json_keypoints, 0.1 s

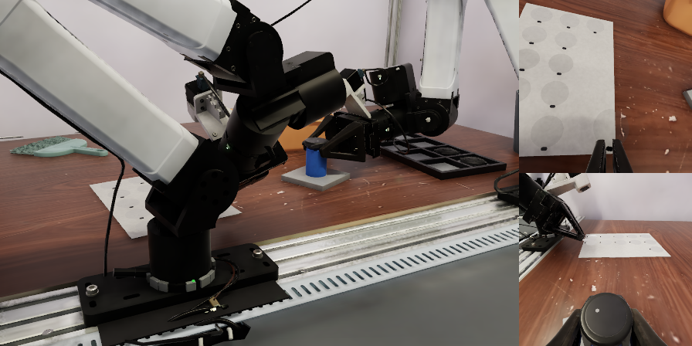R 220 3 56, -7 98 -16, 100 7 -1, 39. L 140 198 54, 76 -7 -64, 11 -97 23, 7. Camera -429 419 266, 86 -41 -32, -43 -90 0
{"right": {"points": [228.7, -115.3, 75.9, 190.4, 0.6, 56.6, 249.2, 5.0, 56.3]}, "left": {"points": [47.9, 206.5, 130.9, 141.0, 185.6, 56.9, 138.0, 211.4, 50.6]}}

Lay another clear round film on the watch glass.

{"right": {"points": [228.4, -115.5, 75.9, 192.7, 0.6, 56.6, 246.4, 4.5, 56.3]}, "left": {"points": [51.4, 204.4, 148.7, 145.0, 171.2, 80.5, 143.9, 191.6, 72.6]}}
